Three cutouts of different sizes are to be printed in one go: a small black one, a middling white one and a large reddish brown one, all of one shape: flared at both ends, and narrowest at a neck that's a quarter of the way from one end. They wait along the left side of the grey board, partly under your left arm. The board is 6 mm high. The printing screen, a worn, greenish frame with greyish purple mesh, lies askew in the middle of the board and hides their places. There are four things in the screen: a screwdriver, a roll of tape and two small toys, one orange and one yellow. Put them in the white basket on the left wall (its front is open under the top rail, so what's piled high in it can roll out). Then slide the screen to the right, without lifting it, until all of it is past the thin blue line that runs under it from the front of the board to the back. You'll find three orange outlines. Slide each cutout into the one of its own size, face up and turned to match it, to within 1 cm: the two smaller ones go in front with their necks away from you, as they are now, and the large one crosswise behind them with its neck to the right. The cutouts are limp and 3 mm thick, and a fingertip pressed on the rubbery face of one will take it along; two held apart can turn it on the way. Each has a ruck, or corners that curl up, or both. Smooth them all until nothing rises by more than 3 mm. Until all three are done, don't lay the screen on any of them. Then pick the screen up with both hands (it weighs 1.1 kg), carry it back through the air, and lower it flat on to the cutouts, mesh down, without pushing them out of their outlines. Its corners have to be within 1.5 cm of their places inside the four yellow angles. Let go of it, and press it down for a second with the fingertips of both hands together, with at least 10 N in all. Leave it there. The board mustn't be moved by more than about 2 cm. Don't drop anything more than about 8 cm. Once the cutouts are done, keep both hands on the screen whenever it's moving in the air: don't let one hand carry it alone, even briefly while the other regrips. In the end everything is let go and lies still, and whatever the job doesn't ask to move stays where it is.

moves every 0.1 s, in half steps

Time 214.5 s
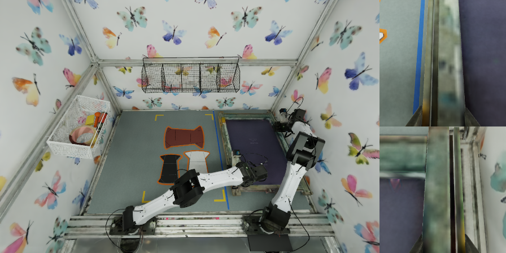C551 R647711419497578562600503501038 L557705342496576565600503502040

R484394517512500497490 L483422515505498496490
R466400516514500496490 L465432514505498496490
R445398515514500496490 L445428515506498495490
R415398516514500498490 L416426515506498495490
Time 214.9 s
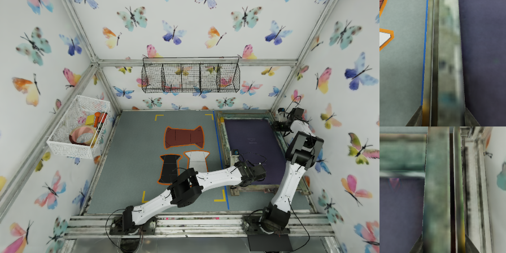C551 R642711419496580559600504502038 L553705342495576564600504502040

R399392516520500495490 L400424518506500493490
R383384520523502493490 L382428522506500490490
R376384523524502491490 L374436524507500488490
R364388526526502490490 L364442526507500488490
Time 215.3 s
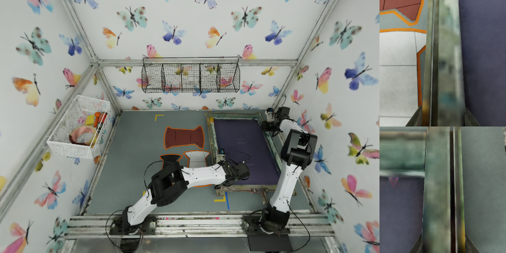C551 R623710418495582557600505502038 L533702341494577564600506502040

R358394527527500492490 L360448526509500487490
R357398525527502492490 L357452525507500488490
R358398527529502491490 L360454526509500487490
R360398526529500491490 L362456525510500489490
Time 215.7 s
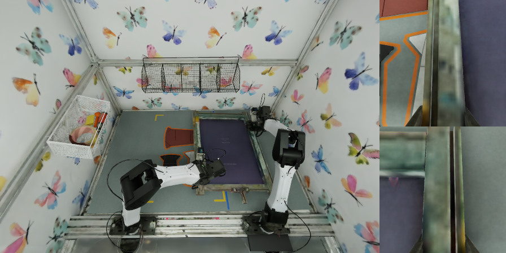C551 R598710417495583556600505501038 L509700341494578562600506502040

R361396528531500490490 L359458524510500489490
R359394529531500490490 L361460524512498488490
R356394528532500489490 L358460523513498490490
R357394530532500489490 L360462522515498489490
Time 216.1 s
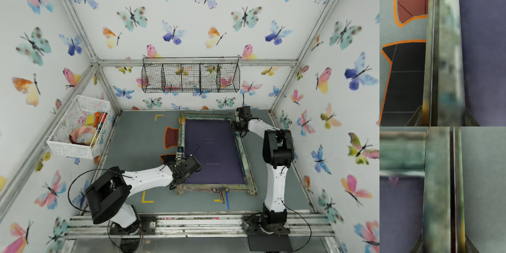C551 R574710417496584555600505500038 L484700341495579561600505501040

R358394532532500489490 L363462523516500488490
R365398537532498489490 L372466525517500490490
R370412539533498491490 L380472526518498491490
R385438537530498493490 L396484523516498492490
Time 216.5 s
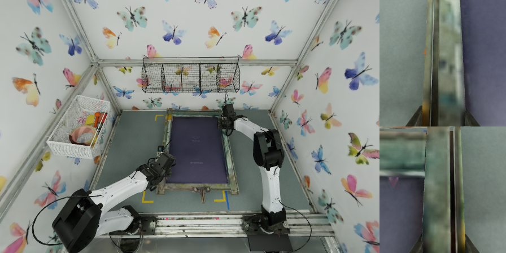C551 R553704418497581559600504500038 L463698342497579561600503501040

R398462528523498492490 L406494520515500495490
R418468528523498492490 L426498517514500493490
R432464530523498492490 L440494522517500494490
R454452533527498492490 L461490525520498495490
